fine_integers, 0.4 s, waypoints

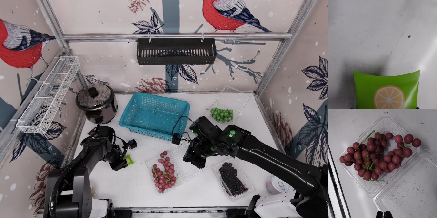R 180 -26 208, 8 49 -87, 94 -33 -10, 0. L 238 262 52, 14 -30 -94, -85 -52 4, 49. Camera -118 61 885, 64 0 -77, -1 -100 -1
17975,-2552,20764,-22432,-15503,-4964,0,23839,26199,5166,25487,-14211,4032,4862

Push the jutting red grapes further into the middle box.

24111,1573,16034,-20392,-20998,-2151,0,26277,25833,14653,26407,-13126,3787,3814
